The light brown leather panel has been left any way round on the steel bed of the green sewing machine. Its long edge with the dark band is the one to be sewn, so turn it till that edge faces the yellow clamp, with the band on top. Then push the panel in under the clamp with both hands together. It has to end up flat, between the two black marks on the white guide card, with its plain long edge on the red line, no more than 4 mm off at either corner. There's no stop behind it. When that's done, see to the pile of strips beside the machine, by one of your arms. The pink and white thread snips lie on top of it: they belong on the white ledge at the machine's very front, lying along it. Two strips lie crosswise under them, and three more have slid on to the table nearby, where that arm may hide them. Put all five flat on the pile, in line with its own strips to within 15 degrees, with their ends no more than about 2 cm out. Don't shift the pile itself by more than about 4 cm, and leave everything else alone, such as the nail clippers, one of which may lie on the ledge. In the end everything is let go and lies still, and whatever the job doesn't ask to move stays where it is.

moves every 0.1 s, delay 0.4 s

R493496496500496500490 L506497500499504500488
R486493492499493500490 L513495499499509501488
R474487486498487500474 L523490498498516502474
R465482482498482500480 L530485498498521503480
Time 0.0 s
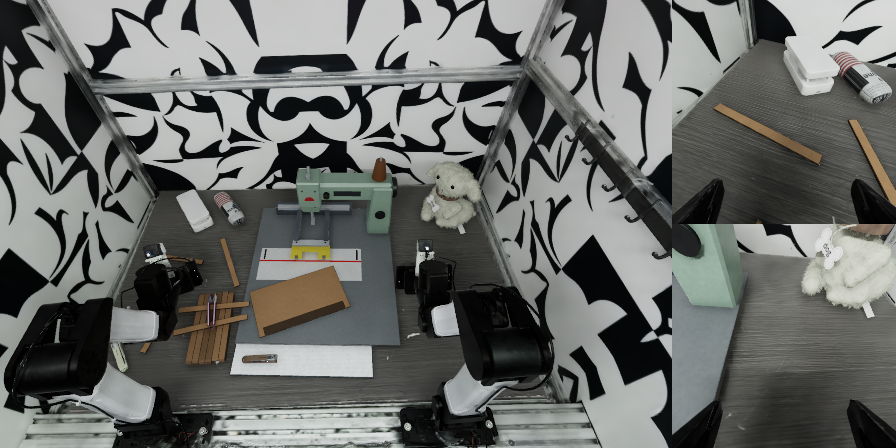C550 R558700381509548587599490496089 L389696380474542587595493531090

R469488483497484500489 L527488498498518503489
R468494480495483500479 L532493498497520503480
R465500476493483499479 L536496498496521503480
R467500477494484499489 L533495498497519502489
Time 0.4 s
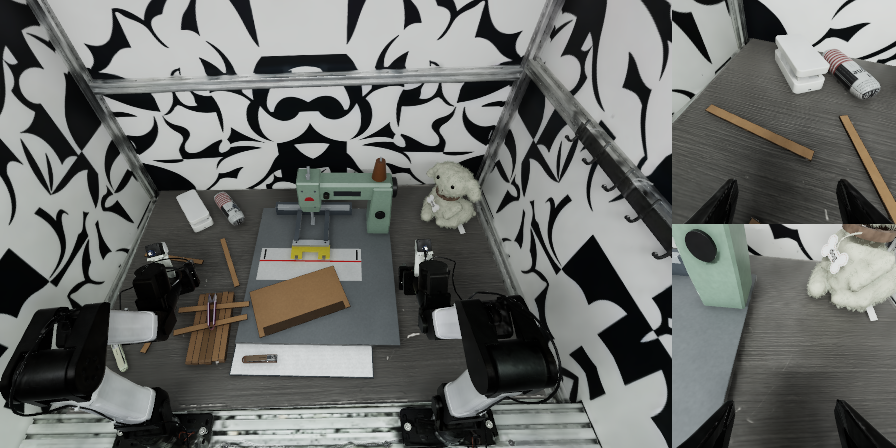C550 R554697380504548588600490501065 L392695379481543588597494524064

R464500476495482499488 L535492499498521503488
R463503475494481499488 L536492500499523503488
R470505479495484499493 L530492501499520502494
R469505478495482499495 L530493501499521502495
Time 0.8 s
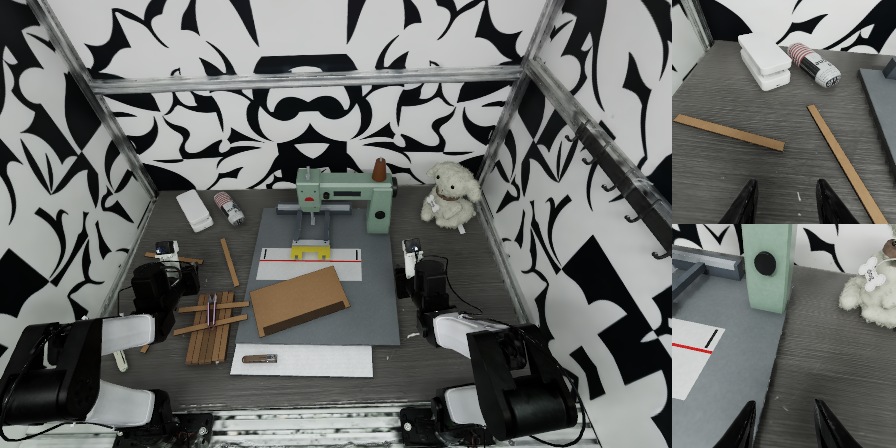C550 R546692376491548587599491515040 L399693378494545589600496509040

R469505478496481499495 L530493500499524503495
R461505475496477499493 L535494500500527503493
R458505473496475500495 L537496499499529503495
R456506472496475500493 L540501497498530503493
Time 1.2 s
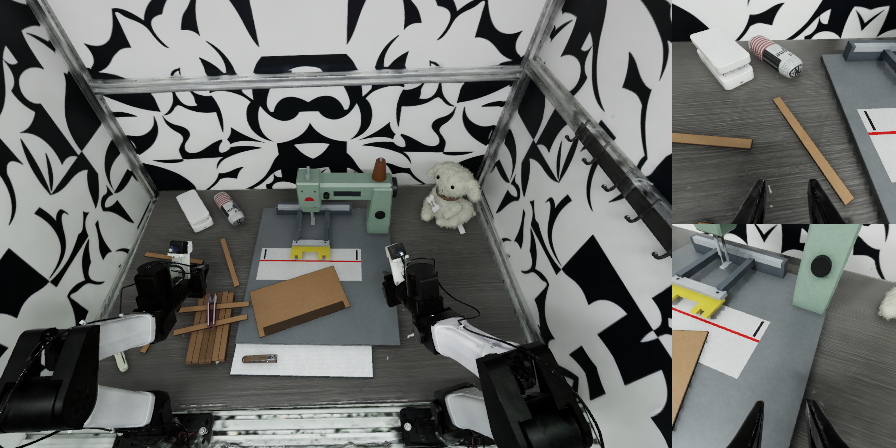C550 R534691370475551582594492533027 L409693377512549587599497488027

R456506472496475500495 L541505496497531503495
R468504480498482500500 L532504495498524502500
R468505481497482500495 L532504495498523502495
R465505480497481500495 L534504494498524502495
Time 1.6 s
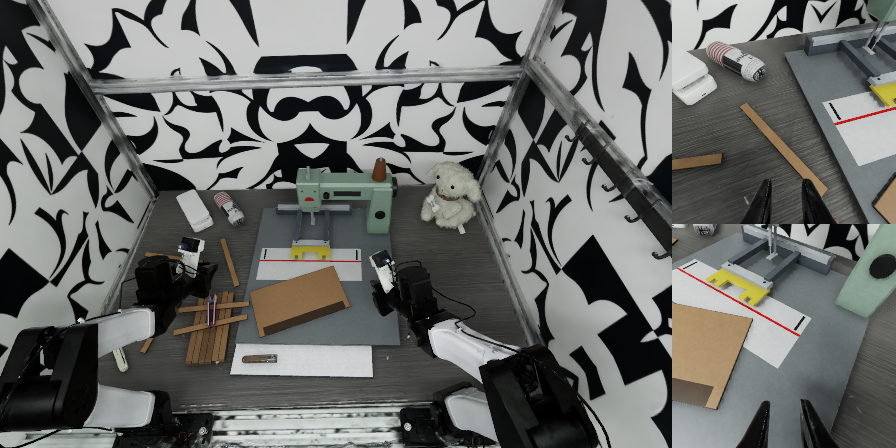C550 R524693364459555573585493552019 L417692377530550581594499466018

R470502484498483501500 L529503497498520501500
R468499484499482501500 L530504495498521501500
R467497485500482502500 L529504494498522502500
R468497486500484502500 L527503495498520501500
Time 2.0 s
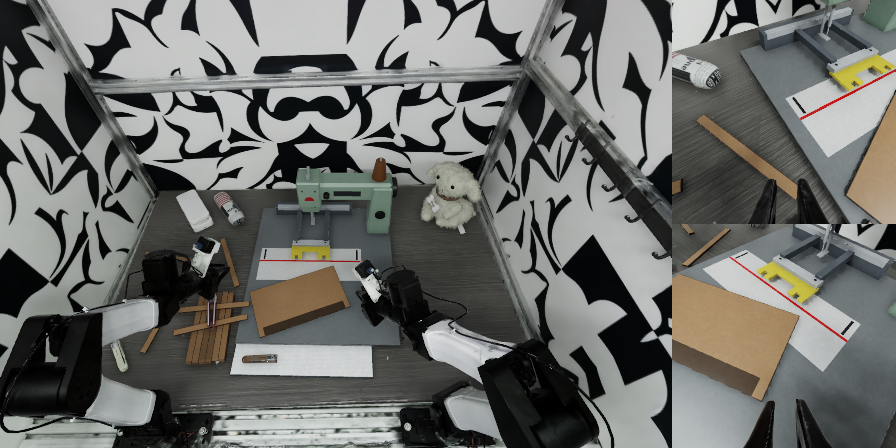C550 R514695357446557562573495568012 L426694376546553571584500446012

R471497487500485502495 L525503495498519501495
R474495491501487502495 L523503493498517500495
R475493492501487502500 L522504493498516500500
R477493493501488503500 L519503494498514500500
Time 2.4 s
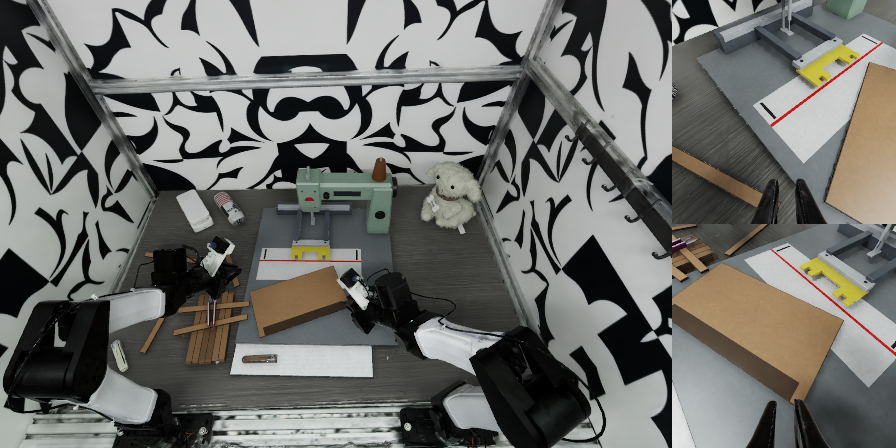C550 R505698351437559550561498579011 L434696376557556560573500431010

R480493494501490503500 L516502495498512500500
R485494496501493502500 L512500496498509500500
R486493496502493502496 L512500496498509499496
R486492497502493502500 L512501495498509499500
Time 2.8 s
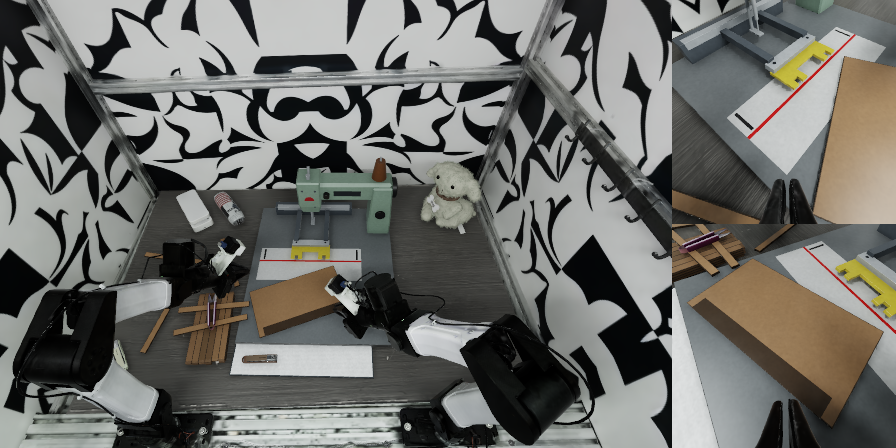C550 R498699348432560542552499586003 L439697375564557551562500422002

R485494497502493502500 L513501496498509499500
R485494496501493502500 L513501495498509499500
R486494496501493502500 L512500496499508499500
R488493498502494502500 L509499496499507499500
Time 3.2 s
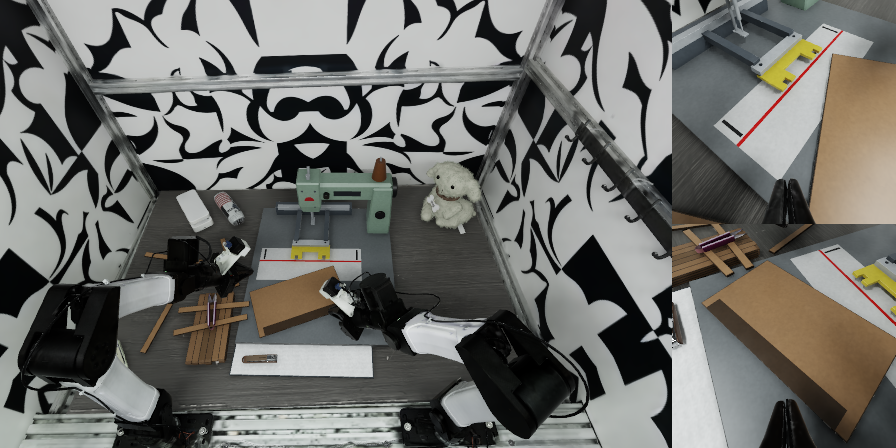C550 R496699346430560538547500588000 L441697375566558547558500418000

R491493499502496502500 L507499497499505498500
R492494499501496502500 L506499497499504498500
R493494500501497502500 L506499497499504498500
R493494500501497502500 L506499498499504498500
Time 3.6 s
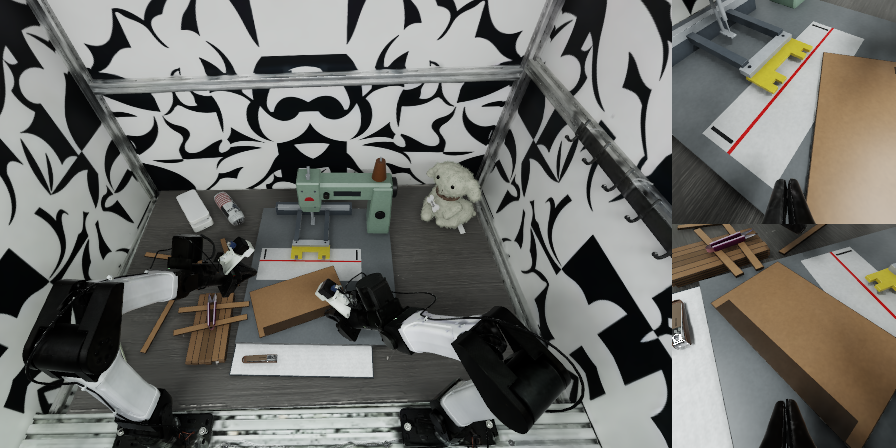C550 R493699345428560534543500590000 L444698374568559542553500415000

R493494500501497502500 L505499498499503498500
R494494500501497502500 L503499498
R496496500 L502499498
R498498500
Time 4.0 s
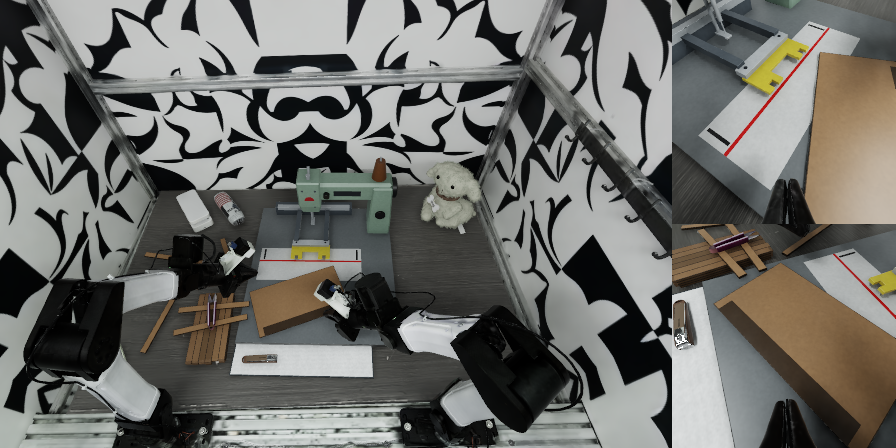C550 R493699345428560533542500591000 L444698374569559541551500414000

hold
hold
hold
R500509500 L499509501
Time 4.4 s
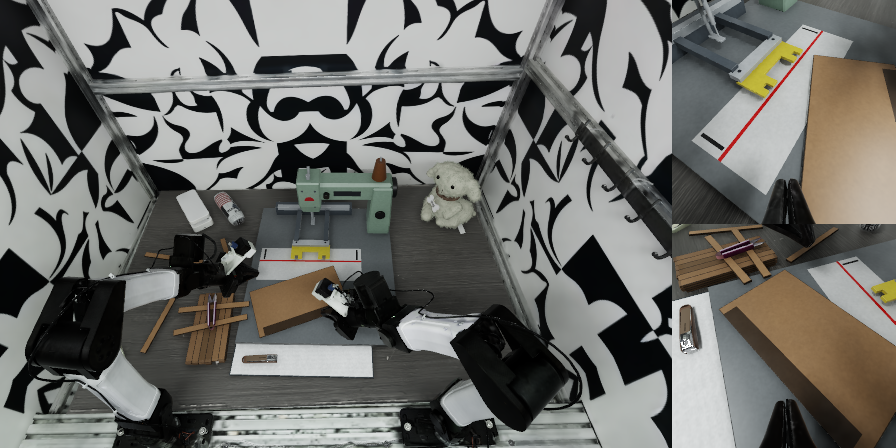C550 R491698345426559532540500592000 L445698374571558539549498413000

R499518499 L498518501
R500526498 L498525501
R502528495 L497527500
R502523496 L497523499
R502516498 L497518500
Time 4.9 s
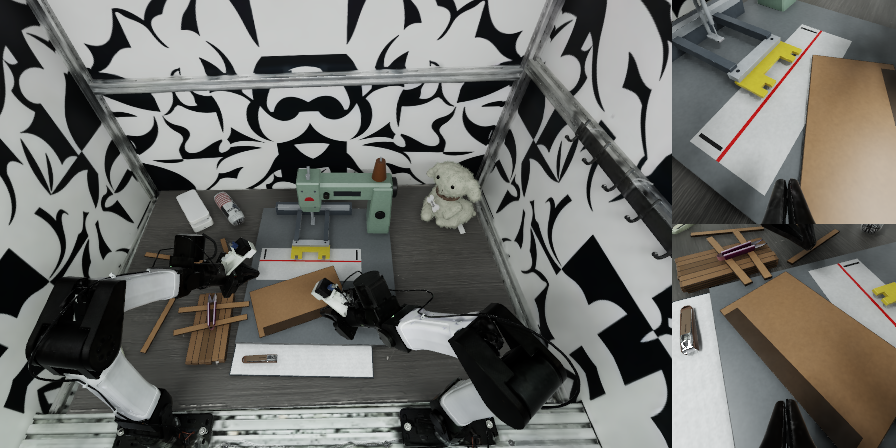C550 R490698345425558532539500592000 L445699374571558539549498413000

R501512499 L498514500
R503512498 L498513500
R504510497 L498510499
R505511497 L497510498
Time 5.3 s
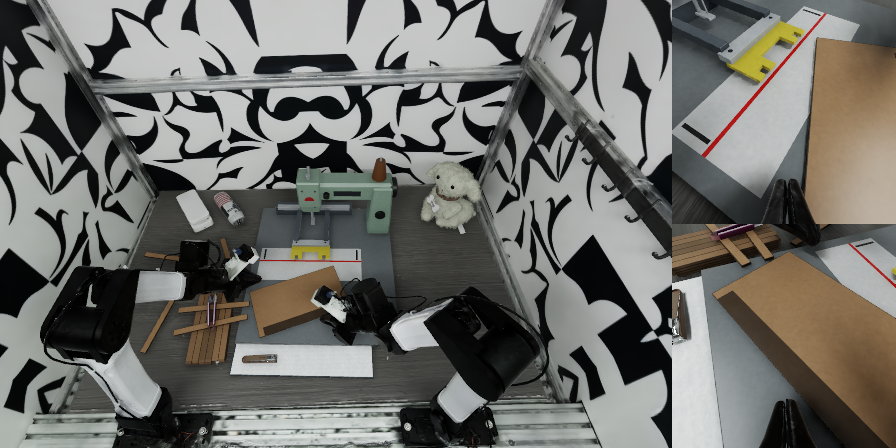C550 R490706344426559530538501592000 L445706374571559537549497413000

R505512497 L497510497
R505515496 L497513497
R506515495 L498513496
R506511496 L498510496
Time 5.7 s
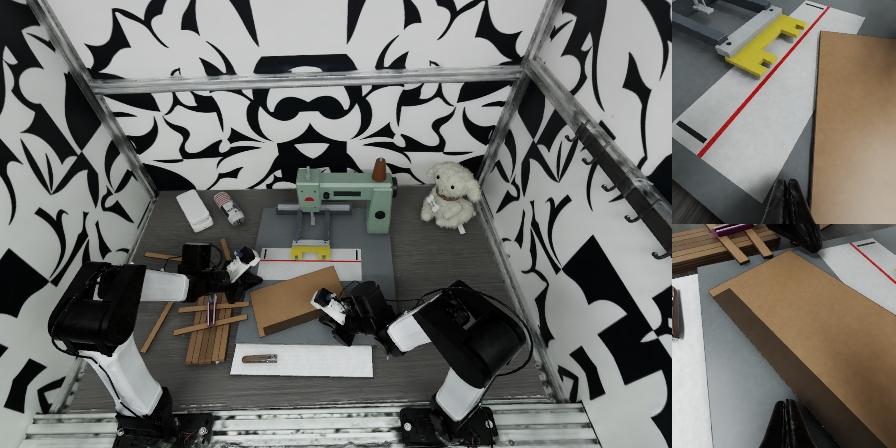C550 R489708345425558531538500592000 L446709375572558538548498413000

R505507496 L497508496
R506507496 L496508496
R506508495 L496508495
R506508495498501498500 L497508495
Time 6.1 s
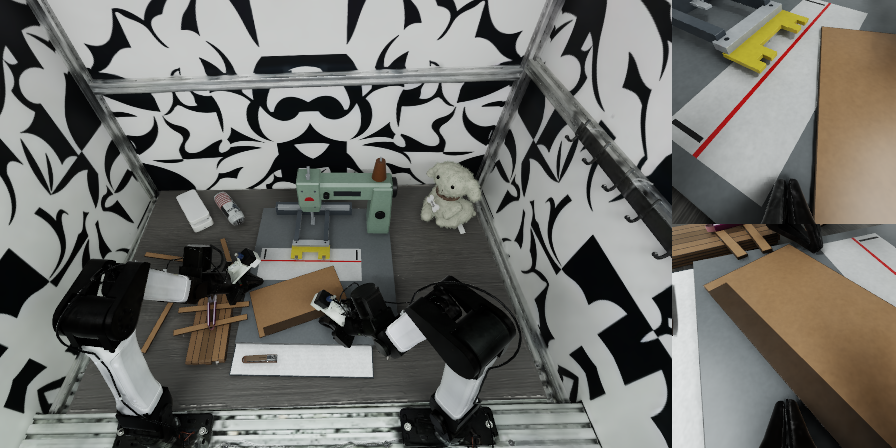C550 R489711345424557531538500592000 L446711375572558539548499412000

R506507495498501498500 L497508495
R505507497498501498500 L497507495
R505507497498501498500 L497507495497500501500
R504506497498501498500 L497507495497500501500
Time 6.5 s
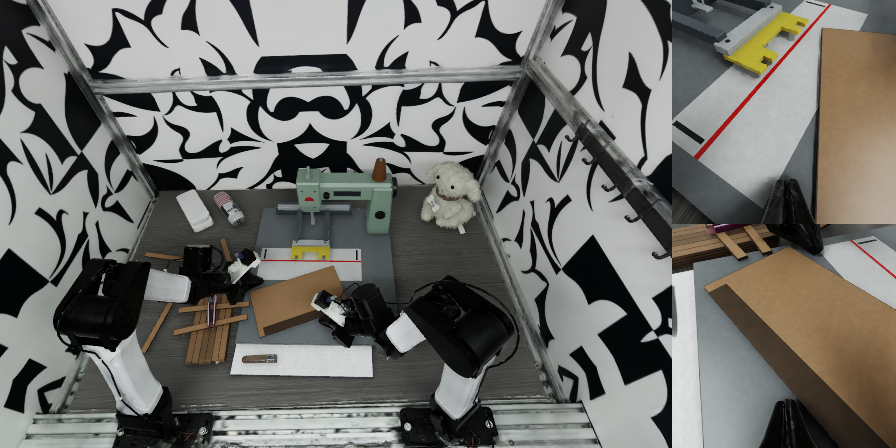C550 R489711345424557532538499592000 L446711375572557539548499412000

R504506498498501497500 L498507495496500501500
R504506498498501497500 L498507495496499501500
R503506497498500498500 L498507495496499502500
R503506497497500498500 L498507496496499501500
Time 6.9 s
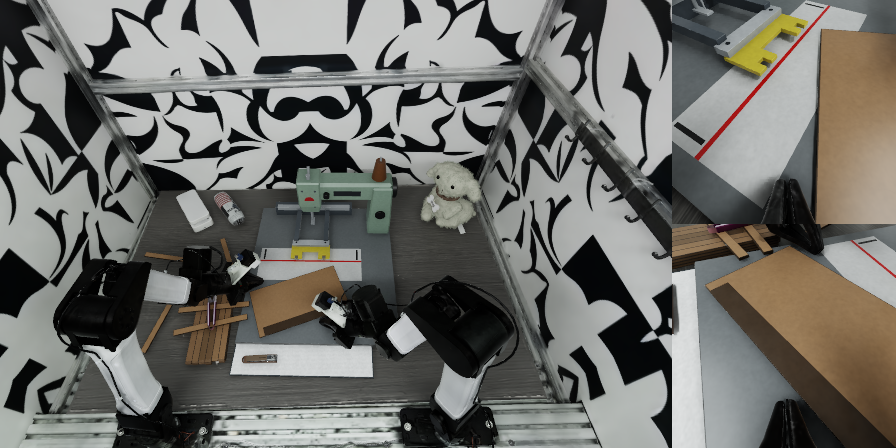C550 R490711345424556532538499592000 L446711375572556540548501412000

R503506497497500498500 L498506496497499501500
R503506497497500498500 L498506496497499501500
R503506497498500498500 L498506497497499501500
R502505497 L498506496497499501500
R502505497 L498506497497499501500
R502505498 L498506497497499501500
R502504498 L498506497497499501500
R502504498 L498505497497499501500
R502504498 L499505496497499501500
R502504498 L499505496497499501500
R502504498 L499505496497500501500
R502504498 L499505496497499501500
R502504498 L499505496497499501500
R502504498 L499505496497499501500
R501503500 L500504494497500501500
R500503502 L500503492497500501500
R499503504498501499500 L501503489497501501500
R498503506 L502503487497501501500
R504503512499503499500 L502503481
R510503517499505499500 L502503476497499501500
R515503521500507499500 L502503474497497501500
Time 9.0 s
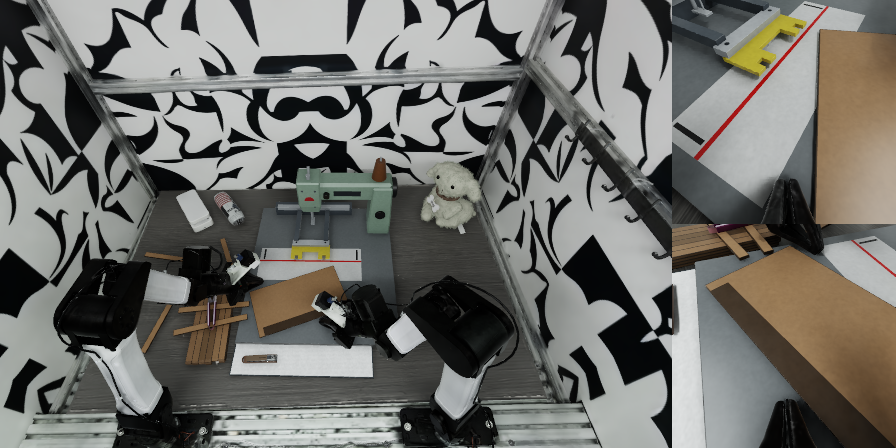C550 R489711345424556532538499593000 L446711375573556540547501412000

R518503524501508498500 L503503474497496501500
R519503526501507498500 L506503476498494501500
R519503528502507497500 L508503476498493500500
R519503529503507497500 L510503475497492500500
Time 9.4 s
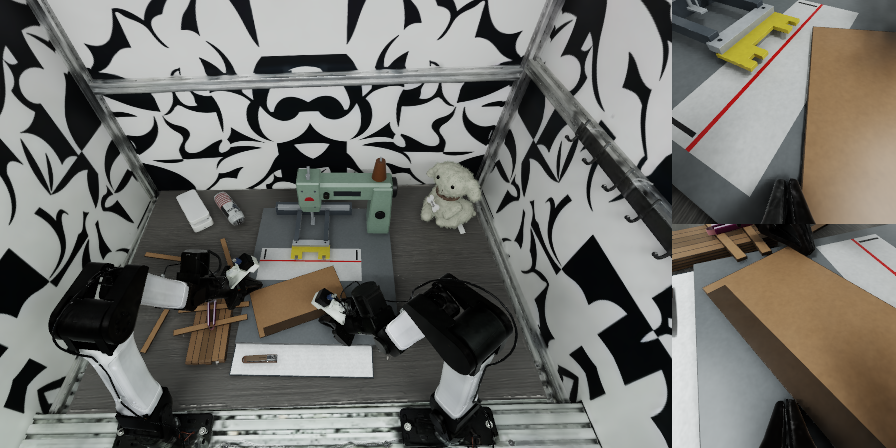C550 R490711347423557531538502592000 L445711371572556540548501412000

R517503528503506497500 L511502476497493499500
R516503527503504497500 L513502474497493499500
R515503526503503497500 L515502472496494499500
R514503525503502497500 L517502471496494498500
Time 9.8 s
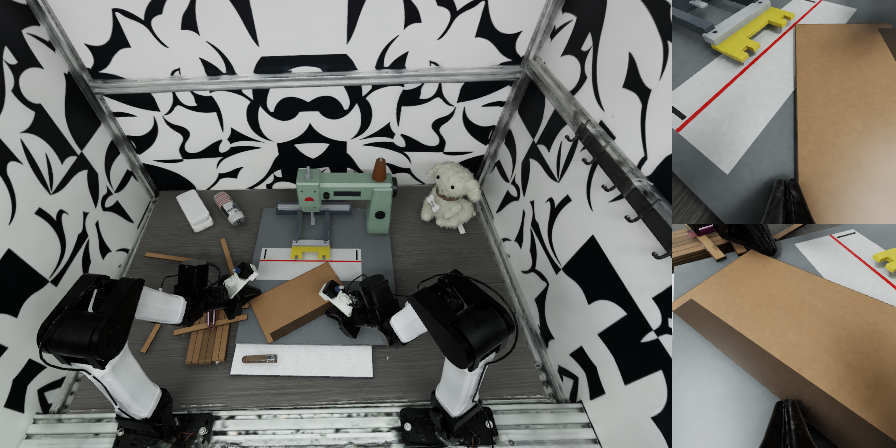C550 R494711352424557532541504591000 L445711366568557546554503416000

R513503524503502497500 L517502471496495498500
R510503524503500497500 L516503471495494498500
R507503524503500497500 L514503472495494498500
R505503524504500497500 L514503472495494498500
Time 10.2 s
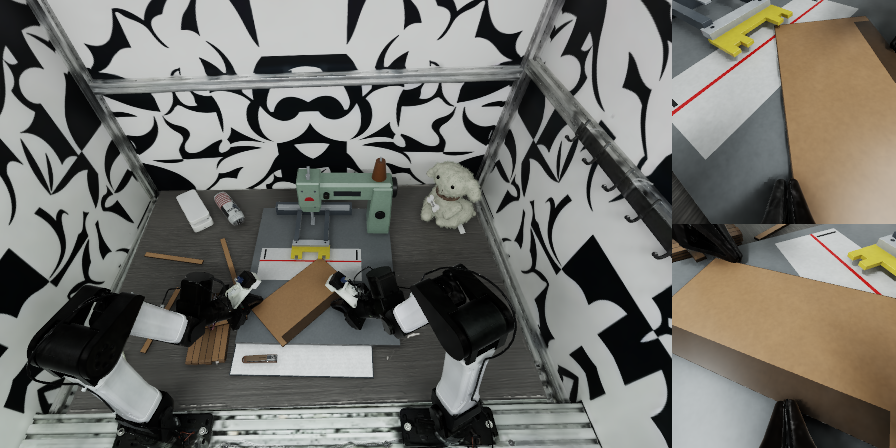C550 R497711357425557533543504590000 L447711361564557551560504420000

R503503523504500497500 L514503473495494497500
R502503523504501497500 L514503474495494497500
R501503523503502497500 L515503475495495497500
R500503523503503497500 L515503476495495498500
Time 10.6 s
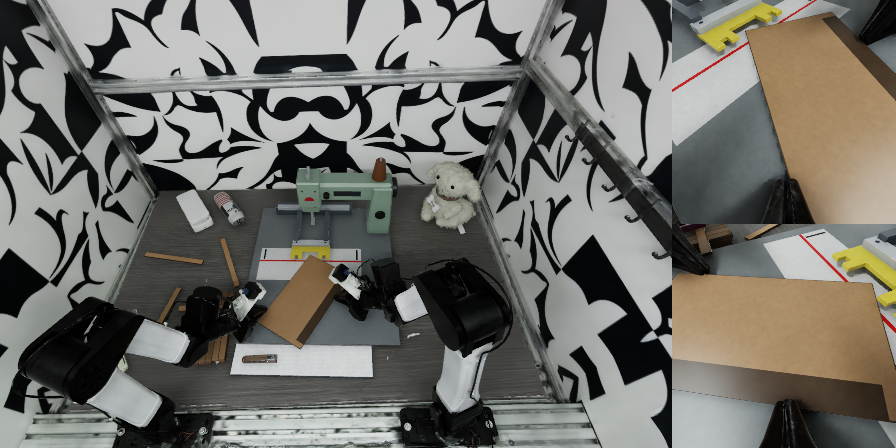C550 R499711363424557532541504591000 L452711353560557557566505425000

R499503522504504497500 L516503477495496498500
R498503521504505498500 L516503478495496497500
R498503521504506498500 L516503479495496497500
R497503523504507498500 L517503480495497497500
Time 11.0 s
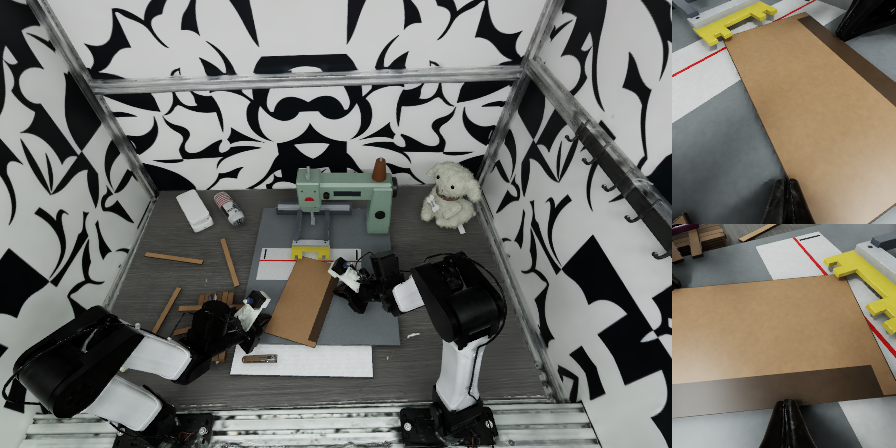C550 R498711367424557530539504592000 L455711348556556561571505430000

R496503523503508498500 L518502480495497497500
R495503522503508498500 L519503481495497498500
R493503521503508498500 L520503482495497498500
R493503520503508498500 L521502485495497497500
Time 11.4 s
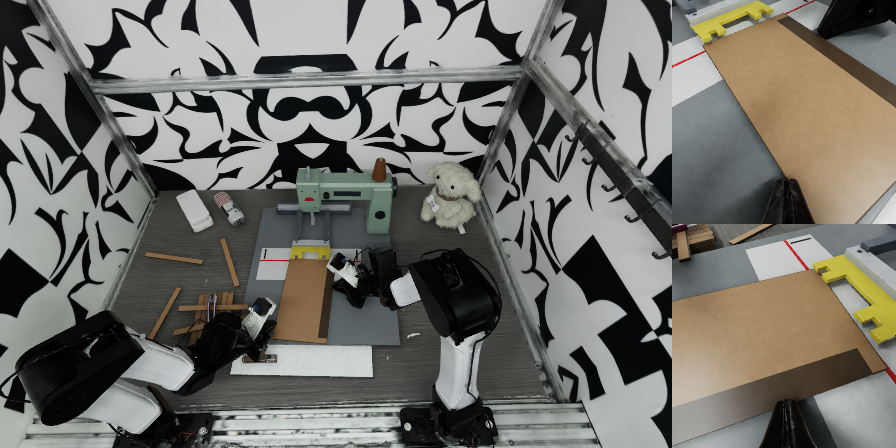C550 R498711371424557532541503591000 L459711343551556565576505435000

R491503519503507498500 L522502485495497497500
R491503518502506498500 L523502485495497497500
R490503517502505498500 L525502485495498497500
R489503515502505499500 L525502486494498497500
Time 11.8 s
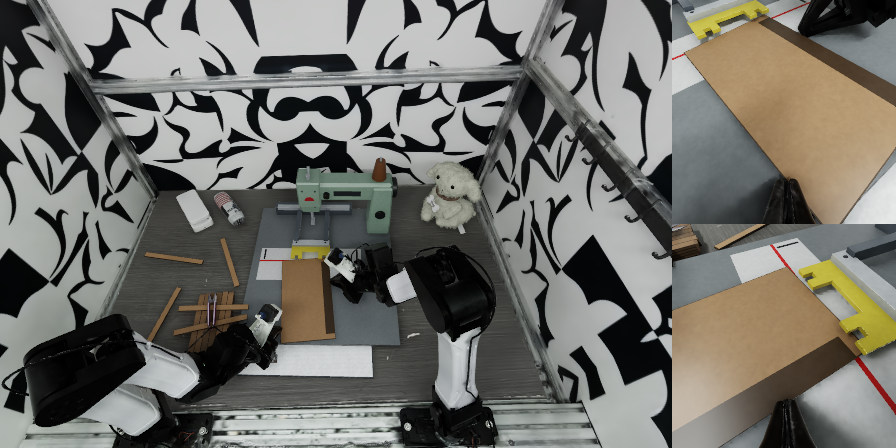C550 R496711375426557535544503590000 L463711339547556568580505440000

R488503514502504499500 L525502487494498497500
R487503513501503500500 L526502488494498497500
R486503512 L528502488495498497500
R485503510501501500500 L528502488495498496500
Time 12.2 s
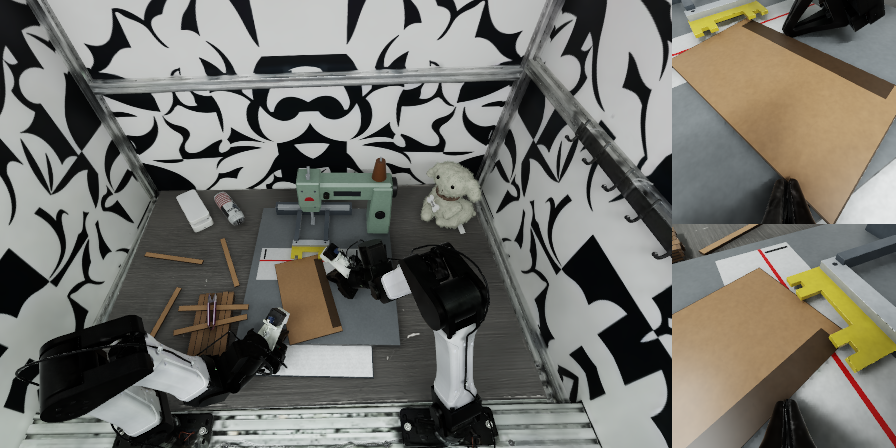C550 R493711379428558538547501588000 L468711338542556572584505446000

R484504508 L529502489494499496500
R483504507501499500500 L529502489494500495500
R483504506500498500500 L530502490494500495500
R483504504500496501500 L531502490494502495500
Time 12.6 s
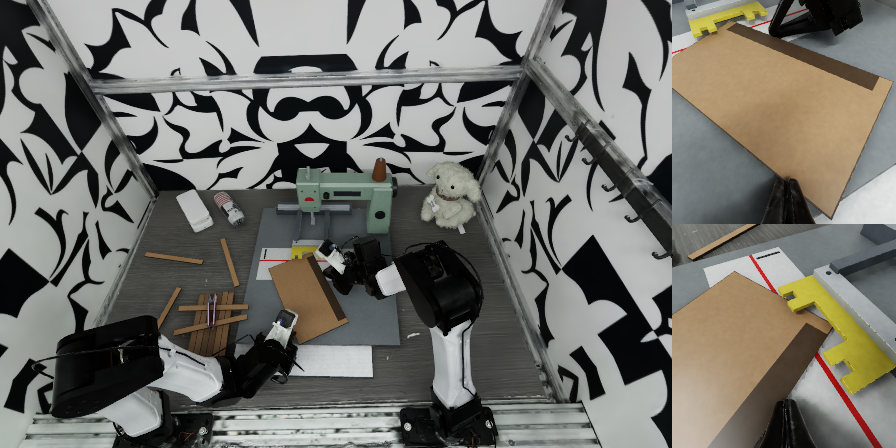C550 R491711382429558540549500587000 L473711337536555575588506453000

R482504502500495501500 L532502491493503495500
R482504501500495501500 L532502492493504495500
R481504500501494500500 L533502492493505495500
R481504499501493500500 L533502492493506494500
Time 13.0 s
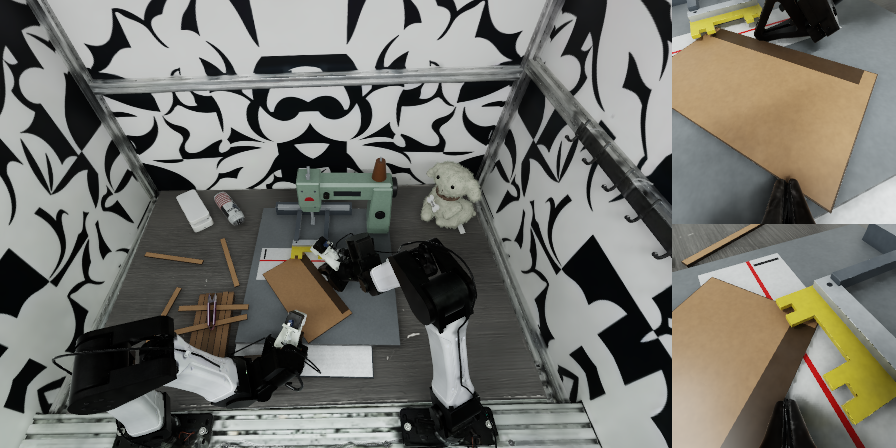C550 R487711385429558539548500588000 L477711337531555578591507459000

R481504497501492500500 L532502492493508494500
R482504496501492501500 L532502492493509494500
R482504495501492501500 L532502493493510494500
R481504494500491501500 L533502494493510494500
